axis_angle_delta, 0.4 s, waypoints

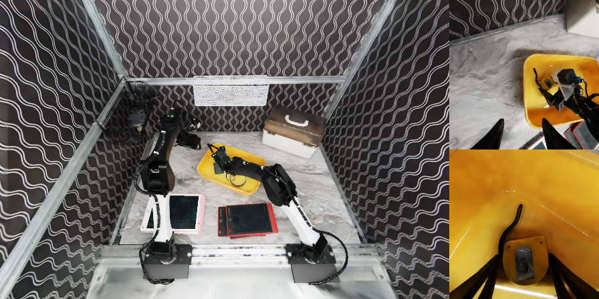R 454 68 18, 59 10 -80, 17 -98 0, 77. L 473 220 180, 21 -32 -92, -44 -88 20, 60. Camera -133 59 897, 63 0 -77, 0 -100 -1

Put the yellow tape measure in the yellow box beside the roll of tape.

right position: -1.0 -1.0 4.0; rotation: -0.96 0.26 -0.03 1.5; gripper: 7.7
left position: 0.0 0.0 0.0; rotation: -0.42 -0.62 0.66 0.3; gripper: 6.0
